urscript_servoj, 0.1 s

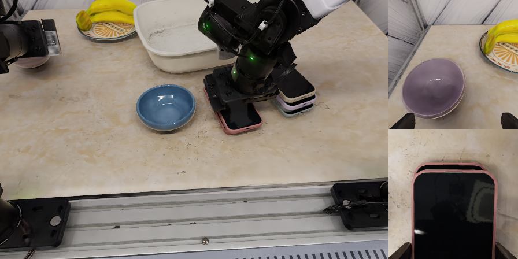R joints 50 95 47 -24 11 34, 238 -81 29, 36 10 -93, 23 -97 -1, 76. L joints 3 85 25 33 -9 0, 383 352 110, 88 20 -44, 18 -98 -8, 87. Camera -155 14 410, 65 -2 -76, -5 -100 -2
servoj([0.8697, 1.6646, 0.8176, -0.4179, 0.1999, 0.6002]) # right
rq_move(34) # right
servoj([0.0602, 1.4762, 0.4309, 0.5729, -0.1545, 0.0057]) # left
rq_move(0) # left

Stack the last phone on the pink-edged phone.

servoj([0.8687, 1.6436, 0.8331, -0.4429, 0.2259, 0.5991]) # right
rq_move(76) # right
